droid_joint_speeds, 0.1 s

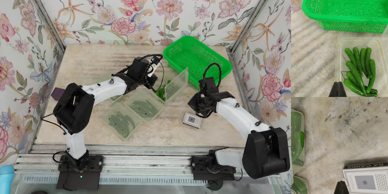R joints 12 73 43 -37 -4 51, 270 -233 86, 36 15 -92, -56 -76 -34, 1. L joints -38 108 74 -4 5 4, 410 -31 148, 58 -54 -61, -69 -72 -1, 1. Camera -148 13 885, 51 0 -86, 1 -100 1

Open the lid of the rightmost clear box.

[0.00, 0.00, 0.00, 0.00, 0.00, 0.00, 0.98, 0.00, 0.01, 0.00, 0.01, -0.02, 0.00, 0.99]
